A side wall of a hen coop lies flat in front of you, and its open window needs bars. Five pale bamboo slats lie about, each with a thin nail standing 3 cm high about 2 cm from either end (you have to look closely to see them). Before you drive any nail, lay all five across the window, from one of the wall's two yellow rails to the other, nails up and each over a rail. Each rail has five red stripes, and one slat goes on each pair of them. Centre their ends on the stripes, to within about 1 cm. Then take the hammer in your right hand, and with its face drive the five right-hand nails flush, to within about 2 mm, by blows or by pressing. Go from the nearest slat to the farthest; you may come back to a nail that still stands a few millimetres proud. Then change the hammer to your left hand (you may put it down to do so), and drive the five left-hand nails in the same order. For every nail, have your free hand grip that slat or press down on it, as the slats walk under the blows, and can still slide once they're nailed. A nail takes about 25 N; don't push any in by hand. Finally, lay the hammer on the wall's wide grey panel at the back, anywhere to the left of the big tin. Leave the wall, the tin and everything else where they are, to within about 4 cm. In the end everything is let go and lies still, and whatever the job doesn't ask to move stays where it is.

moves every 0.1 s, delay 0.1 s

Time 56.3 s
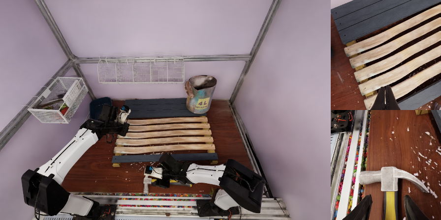C550 R474708303430572496504510599044 L438669363524581554591501458000

hold
R500509501 L500502499
R501517501 L501504498500498500500
R501524501 L505523487505489499500
R499523501 L508541477509480498500
R496511502 L511552468514473497500
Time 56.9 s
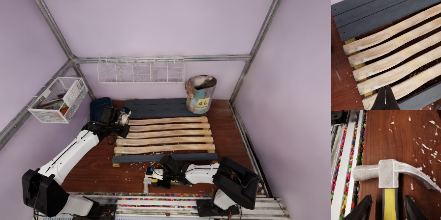C550 R476714302432573495505512599044 L439676360521582554592502461000

R494501503502500503500 L511543476520468494500
R497499502 L507532490524466493500
R498500501 L504526498524467492500
L499513508520474492500
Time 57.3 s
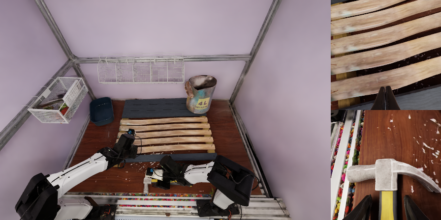C550 R475715303430572496505510599044 L444697345507578563598506481000

L497508513515482493500
L496499513511488495500
L496496511508492497500
R500500500500500500460 L496496507506495498500
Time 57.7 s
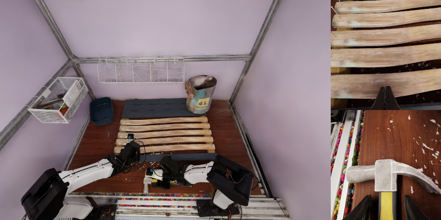C550 R475716303430572496505510599044 L445702346501570572600503496000

R500499500500500500460 L496498504504496500500
R500499500500500500476 L495500502502497500500
R500499499500500500476 L495500501502497501500
R500498499500500500476 L496501501
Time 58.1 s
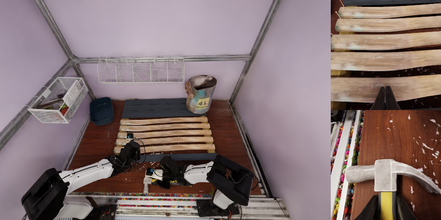C550 R475716303430572496505510599024 L445700347501567574600501498000

R500497499 L496501500
R500492500
R499486500
R498471499
